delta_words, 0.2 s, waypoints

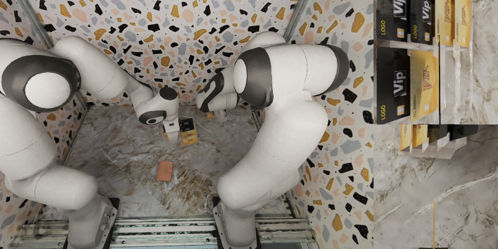R 168 699 678, 2 100 9, -32 -8 94, 1. L -80 712 572, -7 98 18, 29 19 -94, 1. Camera 868, 2 76 65, 100 -2 0

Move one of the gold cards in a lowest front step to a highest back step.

R right 32 up 1 away 14 tipnear 1 ccw 1 tipleft 1 close 1 L right 12 down 40 away 7 tipnear 2 tipright 1 close 1
